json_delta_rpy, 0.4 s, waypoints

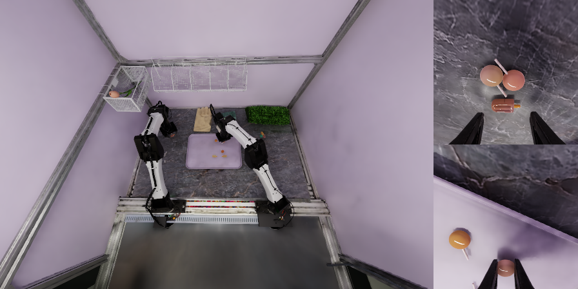R 434 -25 23, 4 4 -100, 42 -91 -2, 20. L 482 359 27, -1 1 -100, 58 -82 -1, 51. Camera 0 0 850, 44 3 -90, 1 -100 -3

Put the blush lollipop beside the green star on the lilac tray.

{"right": {"position": {"x": 6.6, "y": 4.8, "z": 17.7}, "rotation": {"roll": 1.3, "pitch": -2.7, "yaw": -0.2}, "grip": 0.16}, "left": {"position": {"x": 7.4, "y": 2.2, "z": 9.8}, "rotation": {"roll": -0.5, "pitch": -2.0, "yaw": -0.1}, "grip": 0.57}}
